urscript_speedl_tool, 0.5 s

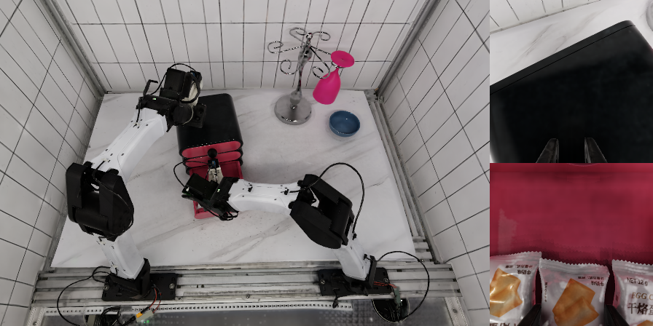R -75 850 376, -10 86 49, 98 0 19, 48. L -142 684 575, 18 78 61, 96 0 -28, 22. Camera 884, 1 86 50, 100 -1 0

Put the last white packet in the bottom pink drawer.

speedl(in_tool([0.009, 0.004, -0.088, -0.01, 0.08, 0.00]), a=5) # right
rq_move(118) # right
speedl(in_tool([0.000, 0.000, 0.000, 0.00, 0.00, 0.00]), a=5) # left
rq_move(195) # left
